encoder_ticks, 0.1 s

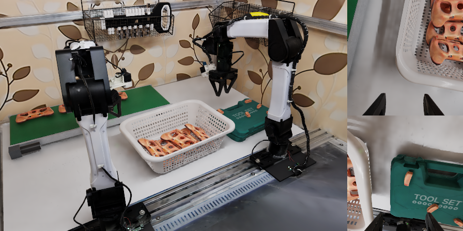R joints 6 98 86 -85 -3 -4, 275 -261 153, -12 6 -99, 18 -98 -8, 52. L joints -13 95 84 -71 22 62, 312 173 171, 7 -39 -92, -97 -24 3, 44. Camera -474 383 634, 74 -42 -52, -49 -87 -1
2115,3161,3026,1079,2010,1998,52,1895,3129,3006,1242,2295,2748,44

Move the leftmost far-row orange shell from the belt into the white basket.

2110,3143,2986,1072,2051,1878,52,1977,3132,2982,1332,2346,2756,44
